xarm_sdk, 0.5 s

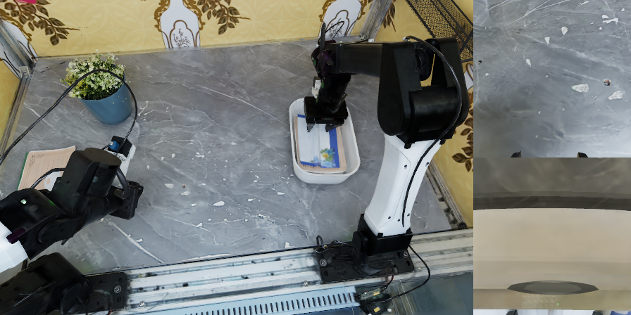R 356 -293 31, -1 0 -100, -13 -99 0, 47. L 191 181 107, 58 -21 -79, -36 -93 -2, 36. Camera -115 -13 702, 51 -6 -86, -12 -99 0
right.set_servo_cartesian([356.3, -293.3, 31.4, 180.0, 0.6, -7.5])
right.set_gripper_position(425)
left.set_servo_cartesian([191.3, 181.4, 107.0, -178.8, -38.1, -21.9])
left.set_gripper_position(327)

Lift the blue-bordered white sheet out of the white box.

right.set_servo_cartesian([350.6, -292.9, 19.5, 180.2, 1.2, -7.5])
right.set_gripper_position(0)
left.set_servo_cartesian([222.1, 25.9, 144.3, -178.6, -44.0, -14.9])
left.set_gripper_position(329)
